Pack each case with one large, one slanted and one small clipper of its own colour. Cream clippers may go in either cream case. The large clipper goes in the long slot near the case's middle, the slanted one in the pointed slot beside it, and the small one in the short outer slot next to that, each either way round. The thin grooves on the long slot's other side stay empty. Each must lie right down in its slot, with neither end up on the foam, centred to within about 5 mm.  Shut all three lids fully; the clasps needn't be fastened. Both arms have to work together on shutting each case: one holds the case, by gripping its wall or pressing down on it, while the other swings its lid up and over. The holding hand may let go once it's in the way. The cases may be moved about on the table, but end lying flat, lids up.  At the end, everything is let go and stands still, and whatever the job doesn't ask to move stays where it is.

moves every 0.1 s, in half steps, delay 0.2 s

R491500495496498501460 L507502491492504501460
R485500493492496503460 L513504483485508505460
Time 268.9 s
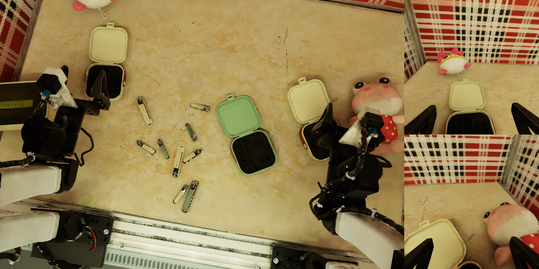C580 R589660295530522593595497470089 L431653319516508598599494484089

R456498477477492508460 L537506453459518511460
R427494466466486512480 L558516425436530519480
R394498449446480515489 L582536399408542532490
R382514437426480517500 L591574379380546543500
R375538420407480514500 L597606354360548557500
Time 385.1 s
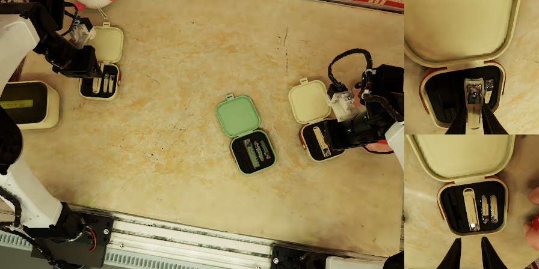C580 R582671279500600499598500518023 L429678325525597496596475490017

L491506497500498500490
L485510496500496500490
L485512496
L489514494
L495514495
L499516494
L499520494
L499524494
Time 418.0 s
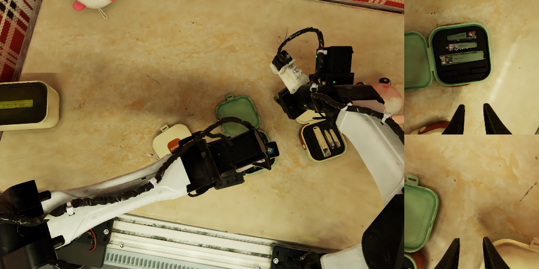C580 R552676310472590533580503560027 L523669263535594507524499403021

R499450504513502502500 L530538487501498508500
R498464502508502501500 L511550496502498510500
R500484500 L507554503503496508500
L507542505503496506500
R502506498 L507532505
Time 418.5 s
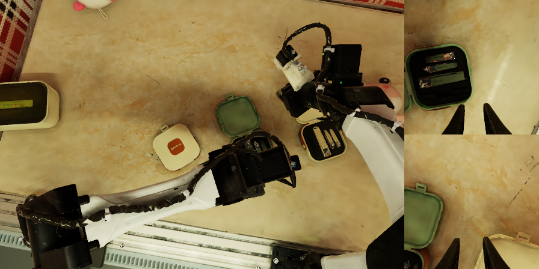C580 R552669311471588539581500559027 L532671257534594505521498402021

R502506498 L505530503
R502506498 L502530502
R502506498 L502530502503498506500
R500504498 L502530502503498506500
R500504498 L500526502
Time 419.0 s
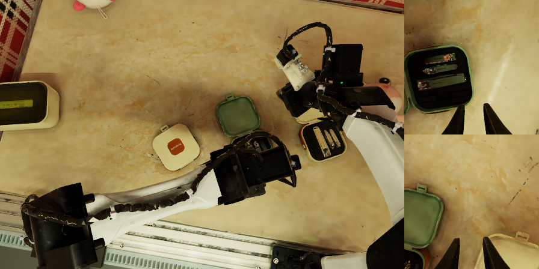C580 R552668311471587539581500558027 L533673258533594506521498402021

R502504498 L500514502
R502504498
R502504498
R500504498
hold
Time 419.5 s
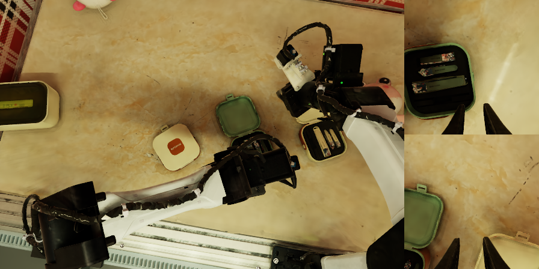C580 R552668311471587539581500558027 L533676258531595507522500403021

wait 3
L500506498
L502512498
L504522497
L506534499500502500500
L504536499
L502532500
L504526501
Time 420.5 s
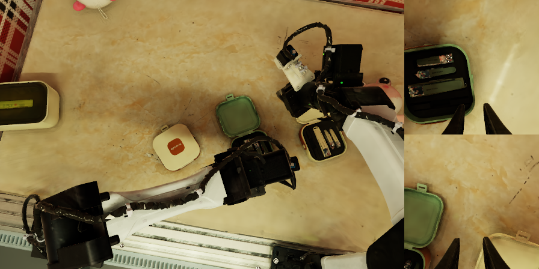C580 R552668311471588539581501558027 L533679258531595507522500402021

L506522501
L504520501
L502518500
L502512500
L502508502
